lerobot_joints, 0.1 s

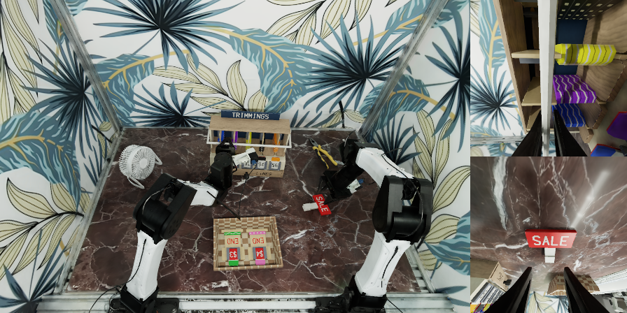R joints -6 113 86 -68 -17 71, 350 -284 65, -6 32 -95, -98 -22 -1, 43. L joints -33 123 68 54 -30 89, 528 66 160, 100 -7 -4, -4 -3 -100, 13. Camera -115 58 879, 62 -2 -78, -1 -100 2
{"right_j1.pos": -5.5, "right_j2.pos": 112.6, "right_j3.pos": 85.7, "right_j4.pos": -68.1, "right_j5.pos": -17.2, "right_j6.pos": 71.5, "right_grip.pos": 49, "left_j1.pos": -32.9, "left_j2.pos": 122.7, "left_j3.pos": 67.9, "left_j4.pos": 54.4, "left_j5.pos": -29.5, "left_j6.pos": 88.8, "left_grip.pos": 15}

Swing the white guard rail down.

{"right_j1.pos": -5.5, "right_j2.pos": 112.6, "right_j3.pos": 85.7, "right_j4.pos": -68.1, "right_j5.pos": -17.2, "right_j6.pos": 71.5, "right_grip.pos": 49, "left_j1.pos": -32.9, "left_j2.pos": 123.7, "left_j3.pos": 66.1, "left_j4.pos": 55.5, "left_j5.pos": -29.6, "left_j6.pos": 89.7, "left_grip.pos": 14}
